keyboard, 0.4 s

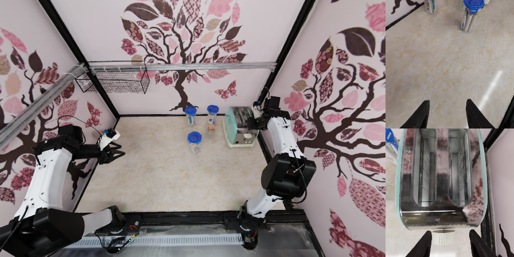R 342 572 502, 3 83 56, 100 -4 1, 47. L -351 544 320, 56 70 45, 63 -1 -77, 47. Camera 796, -1 77 64, 100 1 0

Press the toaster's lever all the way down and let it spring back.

R> x1 L> x1
